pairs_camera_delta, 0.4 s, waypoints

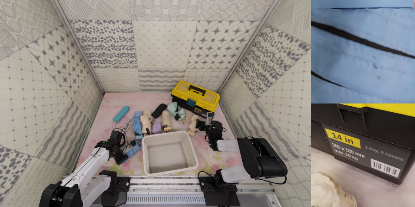R 367 132 840, 6 -43 90, 100 9 -3, 92. L -211 349 728, 13 56 82, 59 62 -52, 51. Camera 800, 1 -63 -77

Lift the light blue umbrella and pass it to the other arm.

R: position x=-14 y=+17 z=+0 rotation rx=-5.2 ry=-5.1 rz=-2.3 | L: position x=-1 y=-56 z=-80 rotation rx=+5.6 ry=+7.4 rz=-11.2 grip=-40
